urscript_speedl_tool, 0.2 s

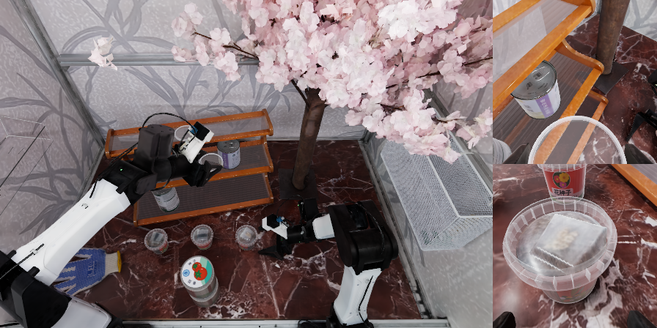R 50 867 387, -91 42 3, 5 5 100, 83. L -103 578 485, 62 52 58, 68 0 -73, 65. Camera 887, 0 77 63, 100 0 0

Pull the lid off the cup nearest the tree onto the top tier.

speedl(in_tool([0.010, 0.006, -0.088, -0.08, -0.02, 0.05]), a=5) # right
rq_move(0) # right
speedl(in_tool([0.115, -0.092, -0.003, 0.33, -0.01, -0.22]), a=5) # left
rq_move(95) # left
